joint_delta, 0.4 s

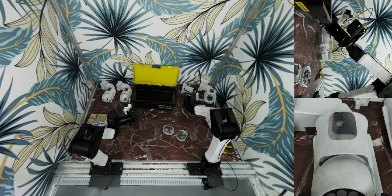R joints 8 107 59 7 28 16, 477 -318 75, 71 -38 -60, -39 -91 11, 73. L joints -13 89 21 68 58 -89, 289 95 176, 34 -94 0, 0 0 100, 79. Camera -125 58 884, 62 0 -79, 0 -100 0

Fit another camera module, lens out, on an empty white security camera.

R508447487454496501499 L500500500500500500501
